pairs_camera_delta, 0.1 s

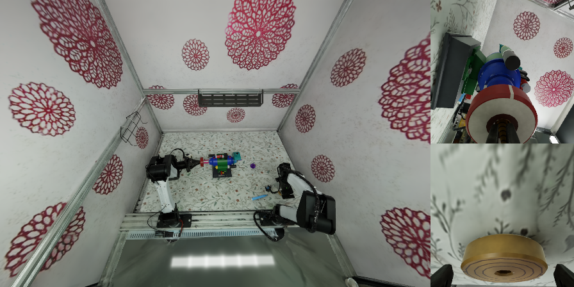R 463 316 847, 34 61 71, -2 -75 66, 92. L -123 135 899, 98 -15 12, -7 -86 -50, 7. Camera 878, 0 -65 -76

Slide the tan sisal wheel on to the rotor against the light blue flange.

R: position x=+1 y=+5 z=+4 rotation rx=+0.7 ry=+0.1 rz=+0.1 grip=+1 | L: position x=+0 y=+0 z=+0 rotation rx=-0.1 ry=+0.0 rz=+0.0 grip=-7
